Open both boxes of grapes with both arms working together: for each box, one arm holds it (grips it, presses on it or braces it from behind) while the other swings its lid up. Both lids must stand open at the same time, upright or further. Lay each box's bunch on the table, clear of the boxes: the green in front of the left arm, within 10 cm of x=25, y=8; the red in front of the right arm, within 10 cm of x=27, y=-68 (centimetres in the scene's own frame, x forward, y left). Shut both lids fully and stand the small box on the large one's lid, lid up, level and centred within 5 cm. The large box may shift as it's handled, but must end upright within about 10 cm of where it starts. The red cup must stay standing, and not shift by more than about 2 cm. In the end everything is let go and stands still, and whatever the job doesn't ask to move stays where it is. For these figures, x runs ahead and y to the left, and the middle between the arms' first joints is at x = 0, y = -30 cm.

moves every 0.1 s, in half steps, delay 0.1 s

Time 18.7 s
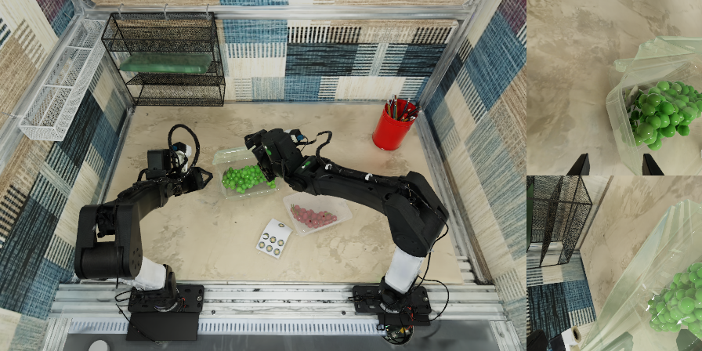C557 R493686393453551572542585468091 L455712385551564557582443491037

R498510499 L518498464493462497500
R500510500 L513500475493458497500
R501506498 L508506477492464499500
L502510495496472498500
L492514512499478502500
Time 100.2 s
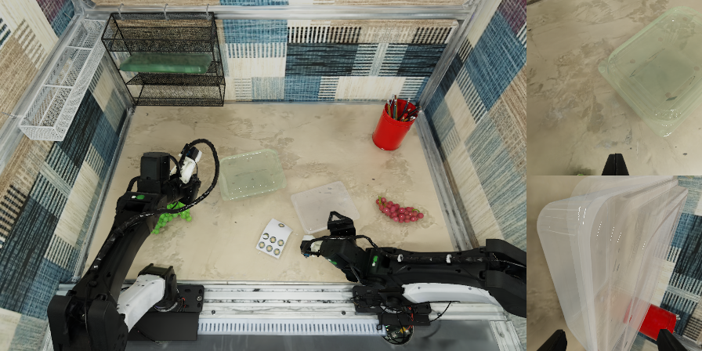C557 R549717349490547588483412545064 L452691370532567567589503455000

R495506502 L458490501503492497500
R497506501 L465492500503494497500
R497506501 L474492499503496499500
R498506499 L479492497
L481492498502498501500
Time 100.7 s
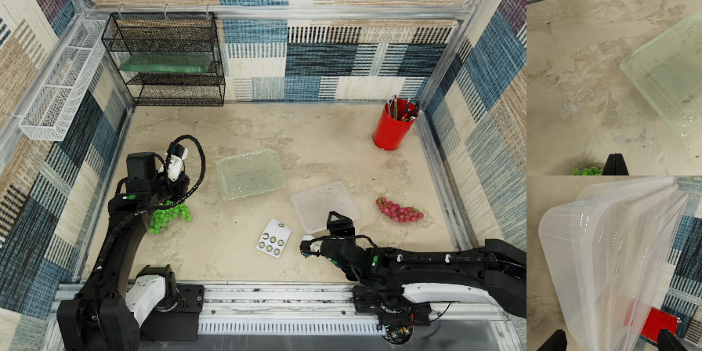C557 R549717349489547587483412545064 L445691371529566569592500462000

L483492499
L482492501502498501500
L482490501504498500500
L485486500
L492486499
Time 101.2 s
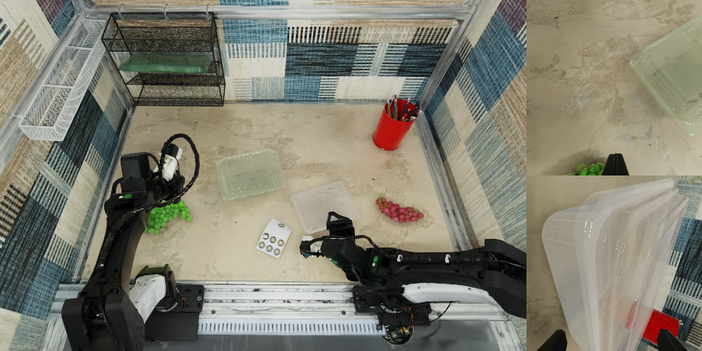C557 R548718349488548587484413546064 L442691372527567569594498465000

L498486499
L498488499
L498488499
L498488499
L498488499
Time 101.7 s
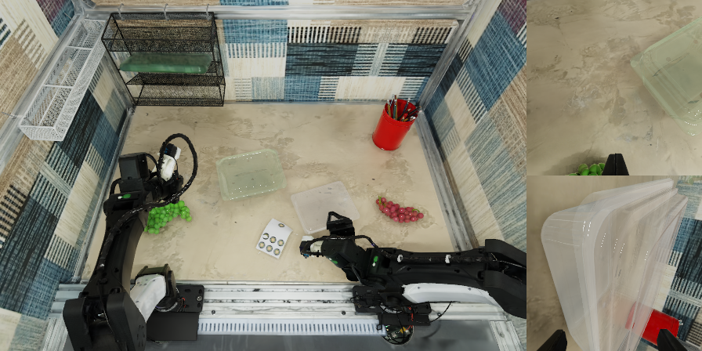C557 R548718349488548587484412546064 L441691372528566570594498465000

L498488499
L498490499
L500492500
L500496500
L499496502
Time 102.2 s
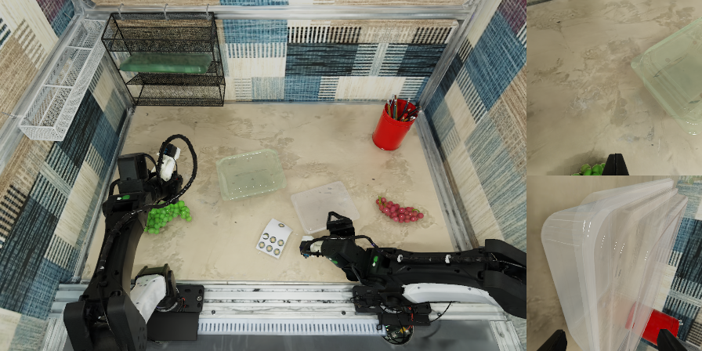C557 R548718349488548587484412546064 L441690372527565570593499464000

L499496502
L499496502
L499496502
L499496502
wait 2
R500500500501502498495
R502500501500502500495
R502500501500502500492
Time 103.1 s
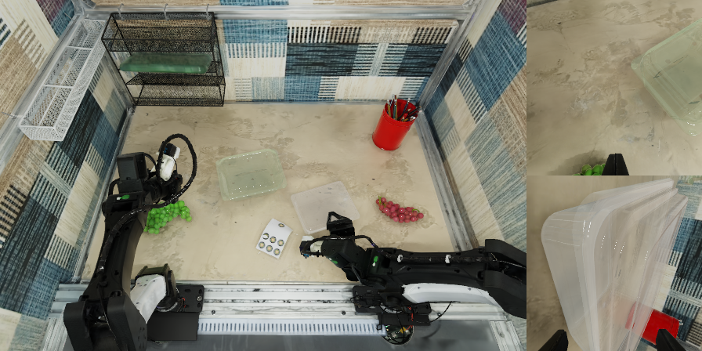C557 R549718349488548587484412546061 L441690372527565571593500464000

R500498500502502501492
R500498500502500501492
R500498500501500498492
R500500500500500500492
R500500500500500500492
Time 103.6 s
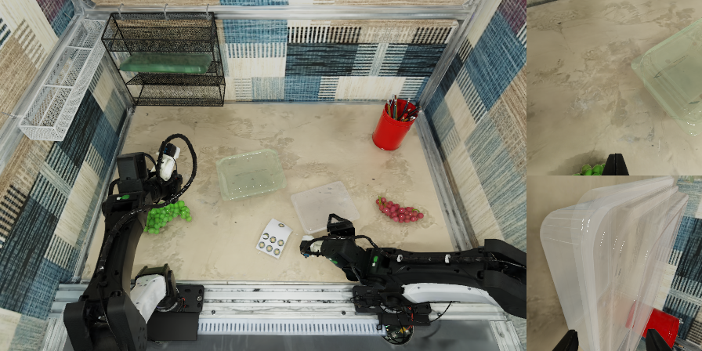C557 R549718349488547587484412545048 L441690372527565571593500464000

R500500500500500500492
R500500500500500500492
R500500500500500500492
R500500500500500500492
R500500500500500500492
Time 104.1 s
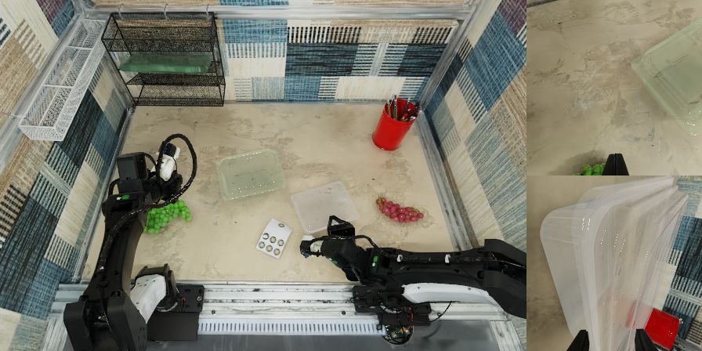C557 R549718349489547587484412545032 L441690372527565571593500464000

R500500500500500500492
R500500500500500500492
R498500499500500500495
R498500499500500500495
R500500500500500500506
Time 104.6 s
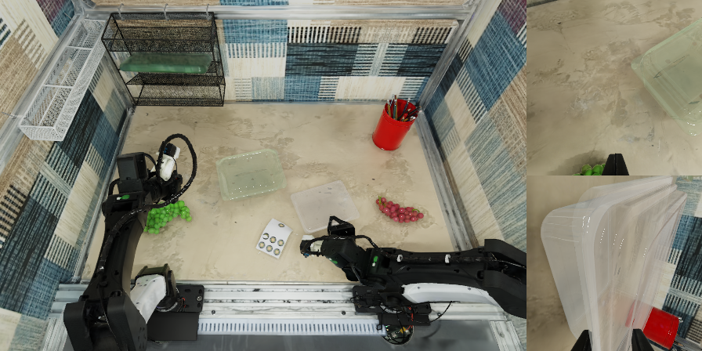C557 R549717349489547588485412545028 L441690372527565571593500464000

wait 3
R500488500
R500474500
R500452500
R495434502
R495416502
R498410499
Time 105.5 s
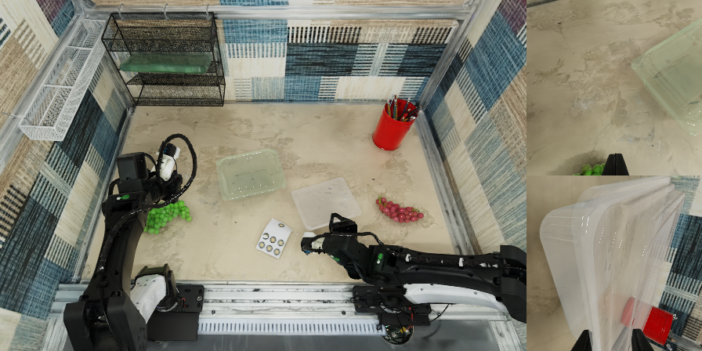C557 R549713349489547588485412545028 L441690372527565571593500464000

R503410497
R503408497498498495500
R506410496498498495500
R506410496498498495500
R506438496
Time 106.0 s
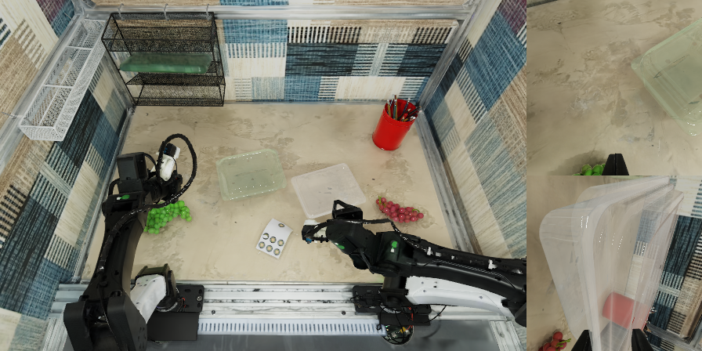C557 R548692350488546588486412545028 L441690372527565571593500464000

R504468495
R504492495
R502494496
R499490497
R496488498
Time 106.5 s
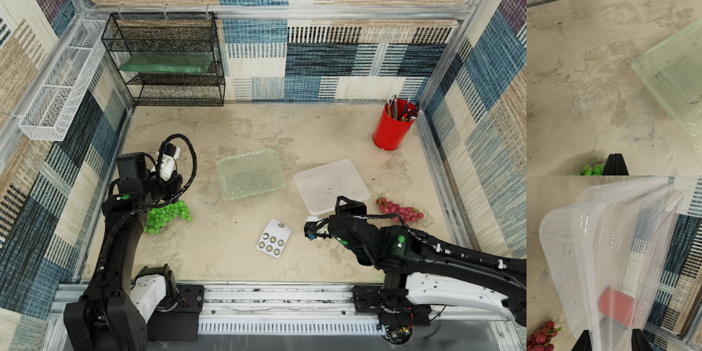C557 R549688349490548587483413546028 L441690372527565571593500464000

R496486500
R496486500
R497488501
R498494499
hold
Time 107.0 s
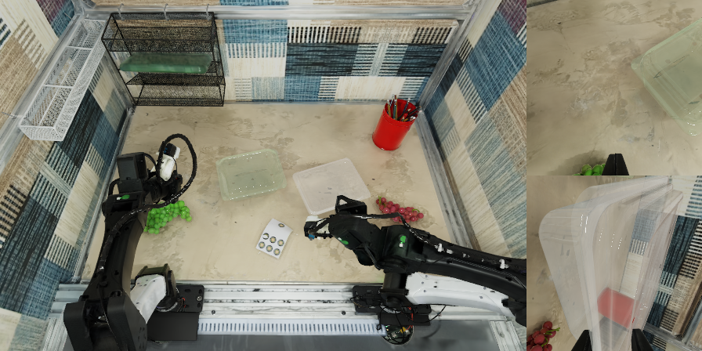C557 R549686349489547587484412545028 L441690372527565571593500464000

hold
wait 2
R474500514500502500500
R447498529
R429496536502504501500
R419498542503504503500
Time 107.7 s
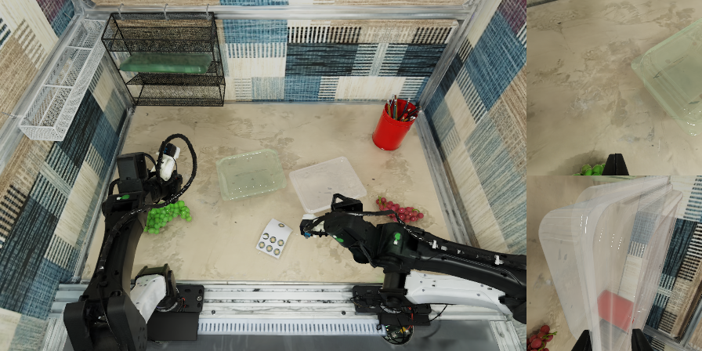C557 R545686351489548587482413546028 L441690372527565571593500464000

R420492545505506509500
R425482545508506512500
R423482549508508512500
R425486549507508510500
R430490547507508508500
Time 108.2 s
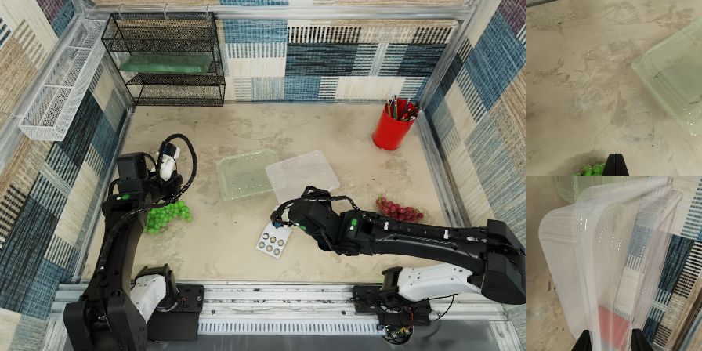C557 R528687358490548587481413546028 L441690372527565571593500464000

R429492549507510508500
R429492549506510507500
R432494548506510507500
R432494548506510507500
R434498549504510506500
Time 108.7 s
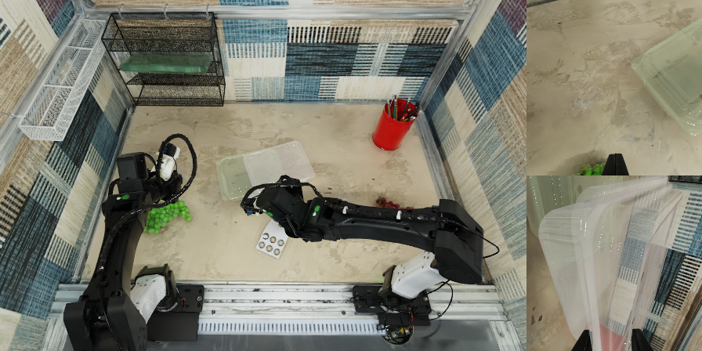C557 R512686366491547588483412545028 L441690372527565571593500464000

R436500548504510506500
R436502550505510504500
R442506546503510503500
R447506544504510502500
R467510533502508501500
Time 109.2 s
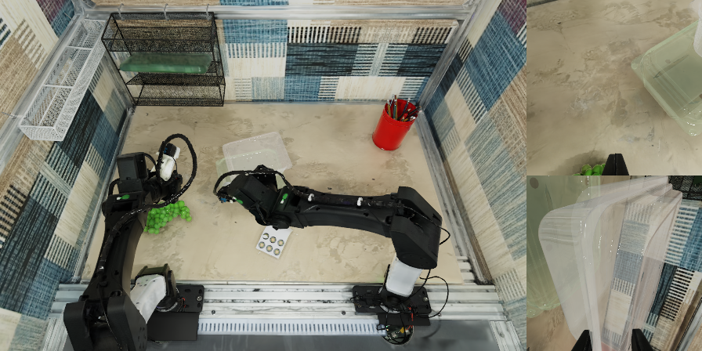C557 R496684373492545589486411544028 L441690372527565571593500464000

R483524527501508498500
R492534523499508497500
R495536522499508497500
R499536517501508498500
R504532515500506500500
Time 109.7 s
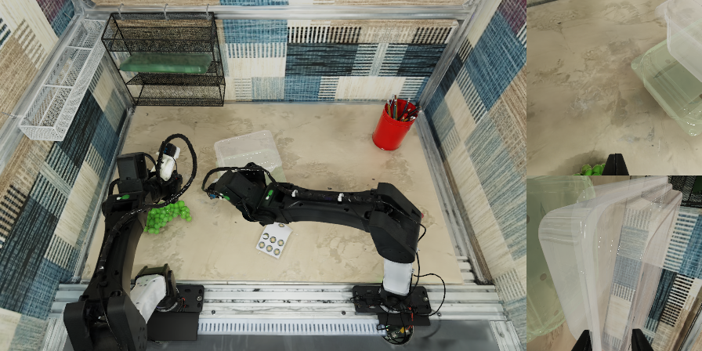C557 R490687376493545589486411544028 L441690372527565571593500464000

R507530514502506501500
R507532514502506501500
R509540513500506500500
R513548510499506497500
R513550510499506497500
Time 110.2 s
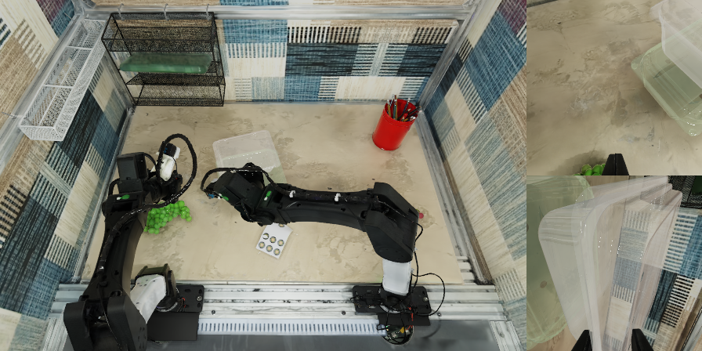C557 R489687377493544590488410543028 L441690372527565571593500464000

R513542510499506497500
R513536510499506497500
R513532510499506497500
R513532510499506497500
R513532510499506497500
R513532510499506497500
